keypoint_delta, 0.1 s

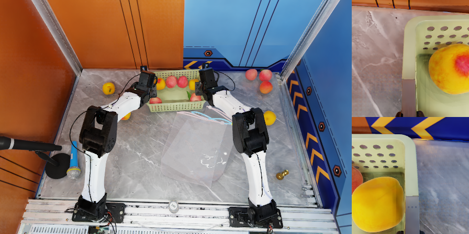R 130 855 693, -4 67 74, 100 -1 6, 11. L -153 854 677, -6 67 74, 100 1 7, 11. Camera 933, -1 86 51, 100 1 0

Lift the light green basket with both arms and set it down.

R499497500508500500489501499 L501498500490500498511501500
